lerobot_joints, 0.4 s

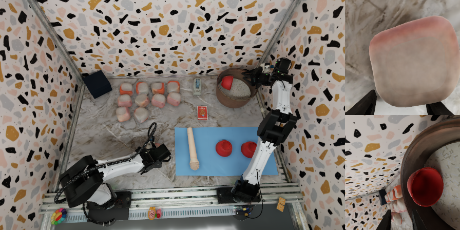R joints -23 137 130 -47 -51 39, 577 -405 198, 65 57 -50, -32 -39 -86, 27. L joints -58 87 42 -35 -19 -54, 185 111 28, 36 3 -93, -4 -100 -5, 61. Camera -89 21 978, 49 -3 -87, -4 -100 1
{"right_j1.pos": -22.8, "right_j2.pos": 136.6, "right_j3.pos": 130.4, "right_j4.pos": -46.7, "right_j5.pos": -50.6, "right_j6.pos": 39.4, "right_grip.pos": 29, "left_j1.pos": -58.0, "left_j2.pos": 87.3, "left_j3.pos": 42.0, "left_j4.pos": -34.9, "left_j5.pos": -18.7, "left_j6.pos": -53.5, "left_grip.pos": 65}

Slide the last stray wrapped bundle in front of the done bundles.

{"right_j1.pos": -22.8, "right_j2.pos": 136.3, "right_j3.pos": 130.2, "right_j4.pos": -46.4, "right_j5.pos": -50.7, "right_j6.pos": 39.4, "right_grip.pos": 29, "left_j1.pos": -46.9, "left_j2.pos": 97.4, "left_j3.pos": 52.8, "left_j4.pos": -30.4, "left_j5.pos": -14.7, "left_j6.pos": -41.8, "left_grip.pos": 64}
